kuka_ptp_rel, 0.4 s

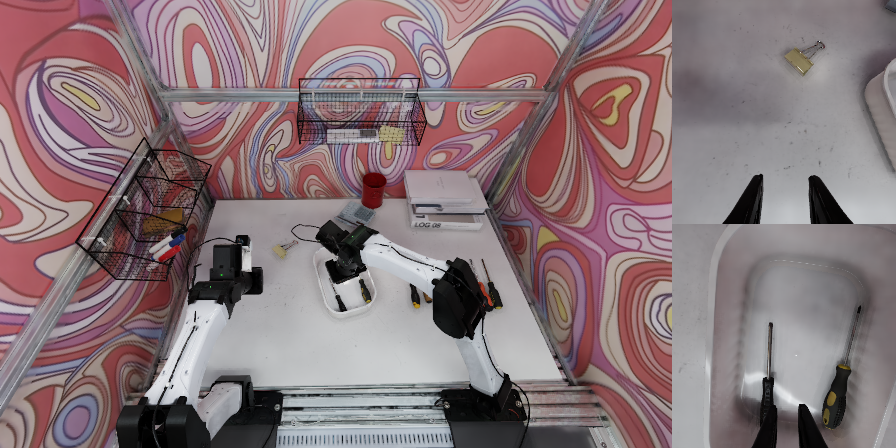R joints 49 126 110 -61 4 24, 332 45 100, 22 11 -97, 40 -92 -1, 14. L joints 0 61 46 -37 0 1, 296 296 164, 63 -1 -78, -1 -100 1, 31. Camera -129 68 898, 64 -1 -77, -1 -100 0

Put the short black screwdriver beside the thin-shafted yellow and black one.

R: PTP_REL {A1 0.97, A2 2.35, A3 3.51, A4 -1.19, A5 0.26, A6 0.83}
R: GRIP(13.9)
L: GRIP(30.2)
